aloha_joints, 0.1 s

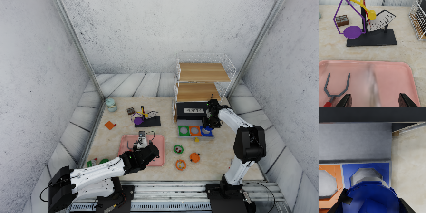R joints 5 104 79 -54 4 8, 380 -288 87, 20 -6 -98, -7 -100 4, 64. L joints -62 60 35 -28 -49 -46, 231 147 150, 85 0 -52, 1 -100 2, 56. Camera -135 56 890, 66 0 -75, -1 -100 0
[-1.077, 1.043, 0.611, -0.483, -0.852, -0.795, 0.60, 0.086, 1.813, 1.384, -0.941, 0.077, 0.135, 0.69]

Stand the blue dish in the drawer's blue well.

[-0.805, 0.861, 0.714, -0.836, -0.531, -0.624, 0.60, 0.086, 1.807, 1.337, -0.856, 0.053, 0.094, 0.57]
